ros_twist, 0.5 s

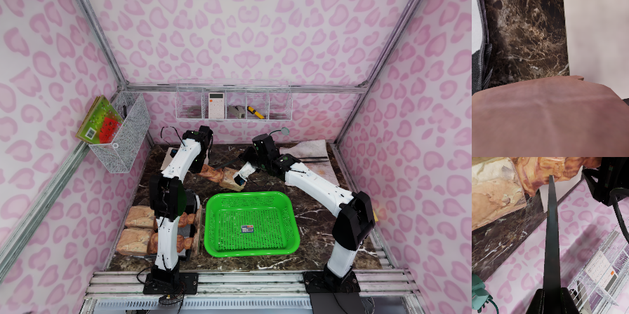R 422 26 246, 62 53 -58, 14 65 75, 15. L 457 250 142, 21 30 -93, 97 -16 17, 53. Camera -119 52 889, 65 0 -76, -1 -100 -1

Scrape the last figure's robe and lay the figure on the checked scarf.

right_twist: {linear: {x: 0.001, y: 0.061, z: 0.096}, angular: {x: 0.13, y: -0.18, z: 0.08}}
right_gripper: {position: 0.000}
left_twist: {linear: {x: 0.000, y: 0.000, z: 0.000}, angular: {x: 0.00, y: 0.00, z: 0.00}}
left_gripper: {position: 0.013}
